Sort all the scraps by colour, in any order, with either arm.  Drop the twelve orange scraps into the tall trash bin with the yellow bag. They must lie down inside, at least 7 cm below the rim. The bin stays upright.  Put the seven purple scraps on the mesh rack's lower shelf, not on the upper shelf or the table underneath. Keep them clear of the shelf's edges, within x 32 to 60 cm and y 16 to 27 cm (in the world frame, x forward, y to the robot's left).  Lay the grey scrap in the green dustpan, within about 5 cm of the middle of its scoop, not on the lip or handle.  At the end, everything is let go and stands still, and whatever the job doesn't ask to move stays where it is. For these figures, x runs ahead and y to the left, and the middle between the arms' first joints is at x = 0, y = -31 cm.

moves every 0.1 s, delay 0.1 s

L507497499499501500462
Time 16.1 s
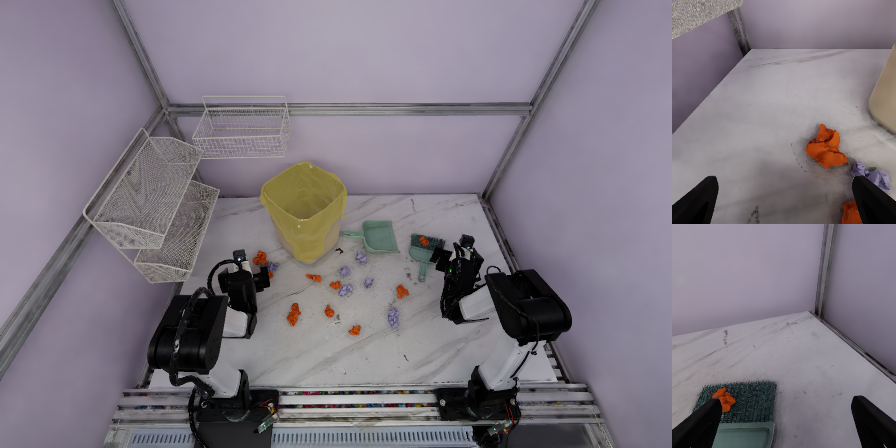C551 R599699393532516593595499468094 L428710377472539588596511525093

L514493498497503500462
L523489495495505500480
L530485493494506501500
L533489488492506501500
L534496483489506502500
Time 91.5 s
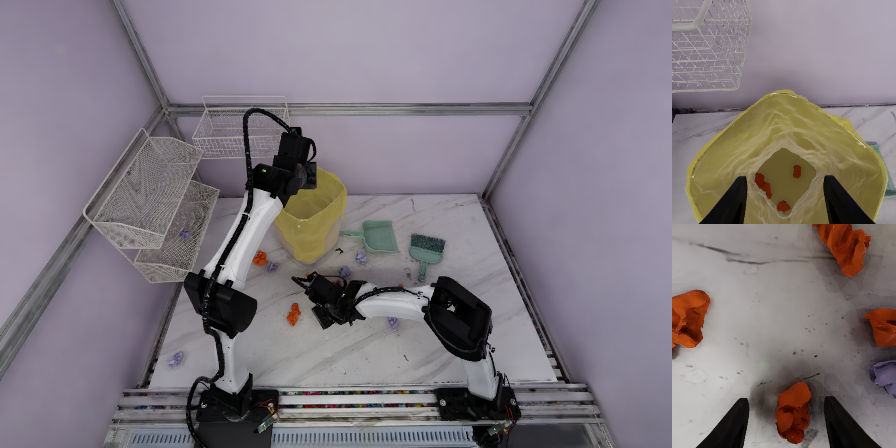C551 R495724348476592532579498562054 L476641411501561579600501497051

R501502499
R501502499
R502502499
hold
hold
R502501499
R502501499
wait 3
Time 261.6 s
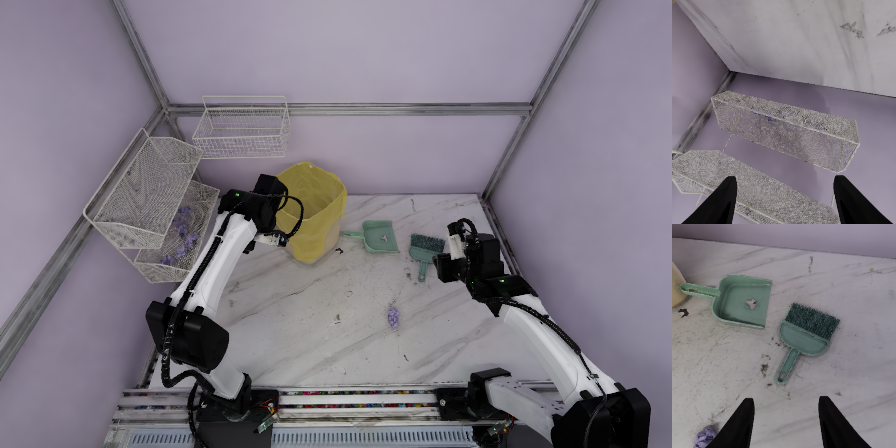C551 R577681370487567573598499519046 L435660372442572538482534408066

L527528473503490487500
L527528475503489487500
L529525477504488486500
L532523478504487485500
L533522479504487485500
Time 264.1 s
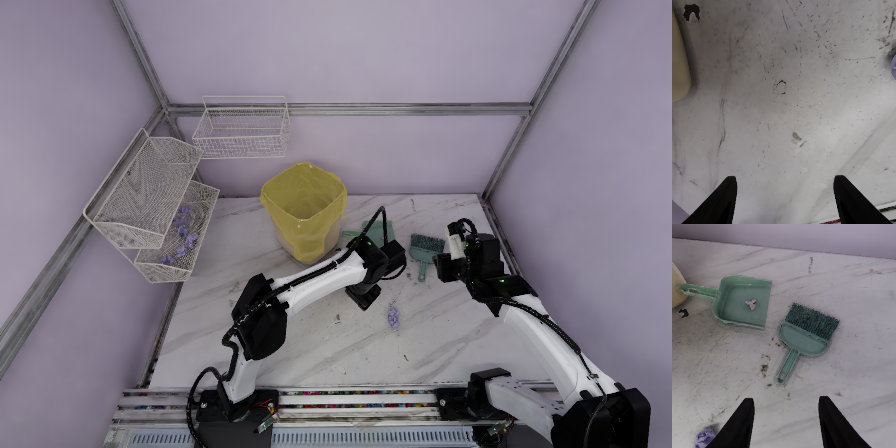C551 R577681370487566573598499519046 L514696348487597521572524435066

L542512487499484488500
L542513487499484488500
L541513487499485488500
L537511488499486489500
L529508490499489491500
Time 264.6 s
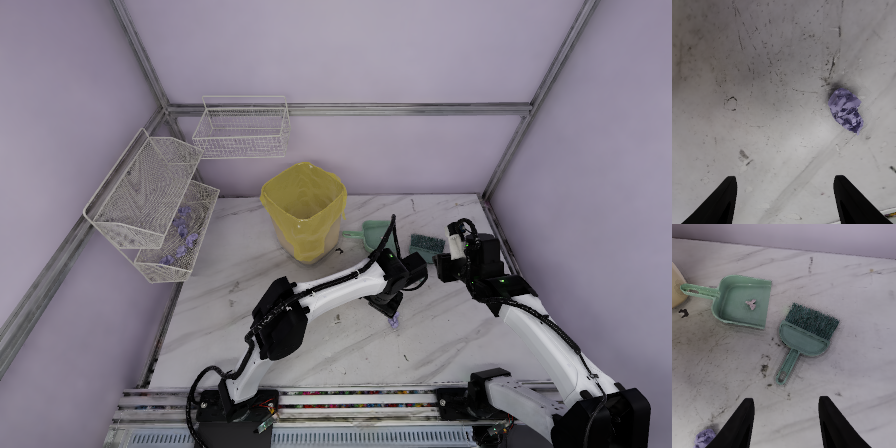C551 R577681370487566573598499519046 L530702343496598519585513449066

L524506492500491492500
L520505493500492494500
L519504493500493494500
L517504493499494495500
L514504494499496496500
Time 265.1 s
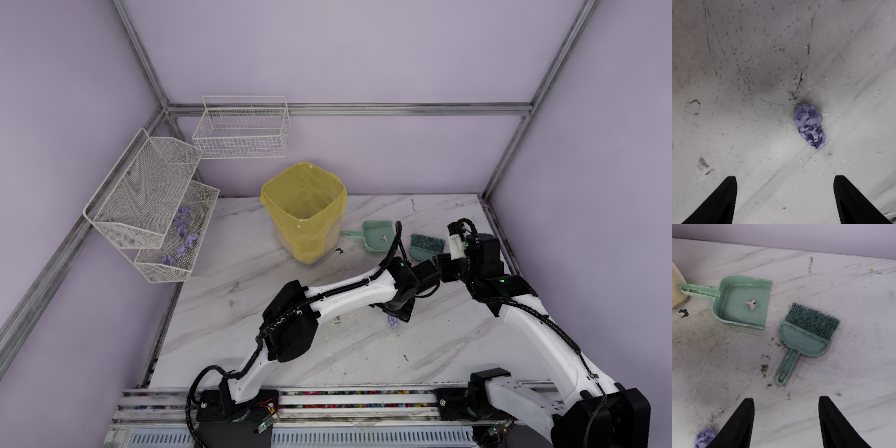C551 R577681370487566573598499519046 L538704341503598520591506458066

L512503495499496497500
L511503495499497497500
L510503495499497498500
L510503494500498498500
L508502495
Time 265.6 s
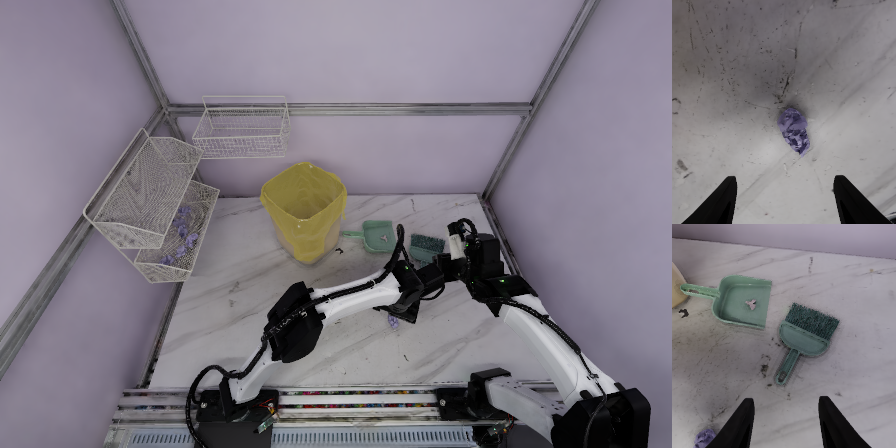C551 R577681370487566573598499519046 L542706340506598520593502463066

L505501496
L502500497
L501500498
L501500498
L501500498
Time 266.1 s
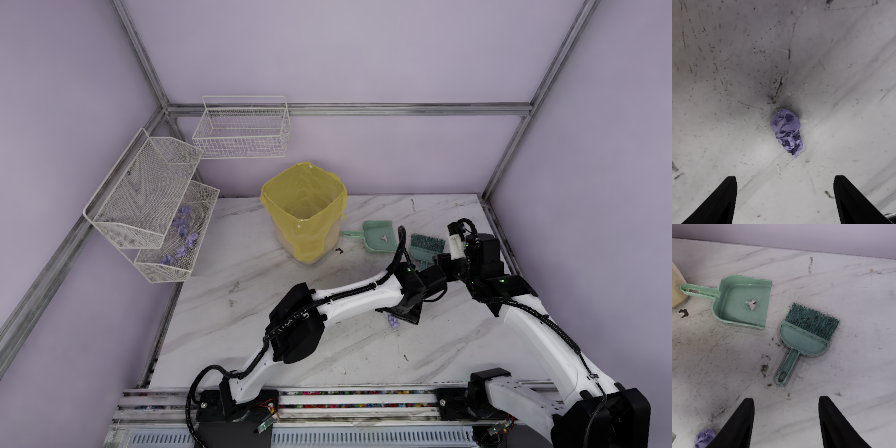C551 R577681370487566573598499519046 L544706340507598520593501464066

hold
L500501498
hold
hold
hold
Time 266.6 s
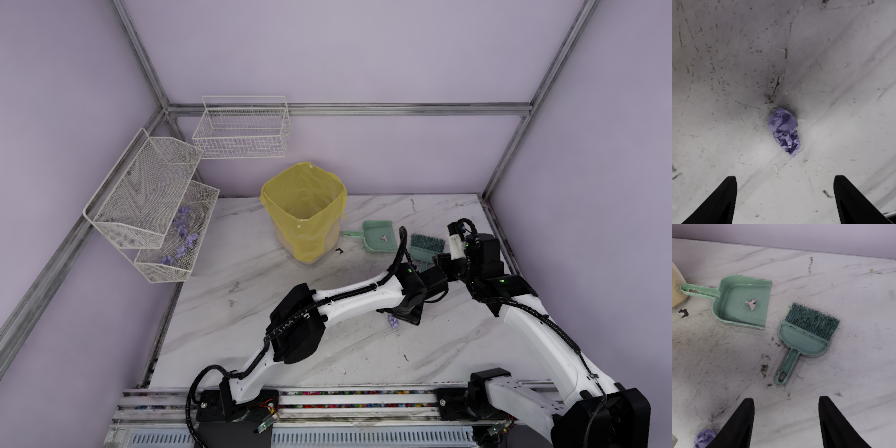C551 R577681370487566573598499519046 L544706339507598520593501464066

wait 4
L499505498506495499500
L500509497513490498500
L500513495519486497500
L503506498523484493500
L507500507526482488500
L507497514528481485500
